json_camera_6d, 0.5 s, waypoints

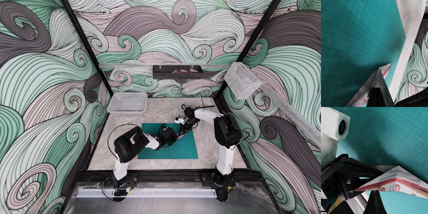R 152 217 787, -54 76 36, 67 14 72, 0. L 136 243 811, 68 8 73, 51 -76 -40, 0. Camera 800, 0 -65 -76
{"right": {"position": [0.152, 0.217, 0.787], "rotation": [-0.501, -0.635, 0.588, 0.675, 0.140, 0.725], "gripper": 0.000}, "left": {"position": [0.136, 0.243, 0.811], "rotation": [-0.520, -0.647, 0.557, 0.515, -0.758, -0.400], "gripper": 0.000}}

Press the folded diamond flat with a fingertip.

{"right": {"position": [0.179, 0.225, 0.827], "rotation": [-0.500, -0.654, 0.567, 0.668, 0.125, 0.733], "gripper": 0.000}, "left": {"position": [0.132, 0.249, 0.814], "rotation": [-0.519, -0.644, 0.562, 0.540, -0.757, -0.369], "gripper": 0.000}}
